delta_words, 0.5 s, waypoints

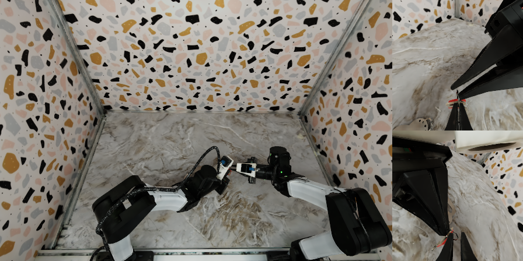R 170 748 428, -89 34 32, 14 -47 87, 10. L 144 759 414, 69 38 62, 67 -2 -74, 2. Camera 875, 2 77 64, 100 -2 0

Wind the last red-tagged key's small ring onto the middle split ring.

R right 10 up 1 near 6 tipnear 2 ccw 1 close 1 L up 1 near 1 tipaway 0 close 2
